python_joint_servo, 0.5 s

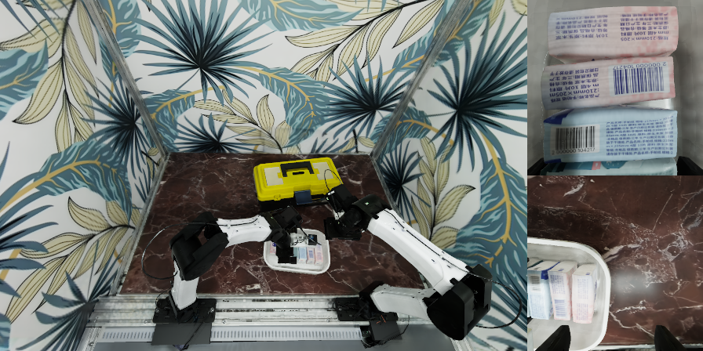R joints 28 72 62 -71 6 29, 208 -211 154, 16 -1 -99, -2 -100 1, 60. L joints -56 109 69 -27 18 37, 194 -74 43, -6 -48 -88, -99 11 1, 88. Camera -109 59 880, 63 -2 -78, -1 -100 2
right.servo_j([0.496, 1.251, 1.079, -1.243, 0.103, 0.513])
right.gripper.move(0.060)
left.servo_j([-0.978, 1.911, 1.197, -0.463, 0.312, 0.646])
left.gripper.move(0.088)

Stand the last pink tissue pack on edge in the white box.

right.servo_j([0.533, 1.284, 1.096, -1.229, 0.089, 0.595])
left.servo_j([-0.925, 1.736, 1.258, -0.679, 0.426, 0.747])
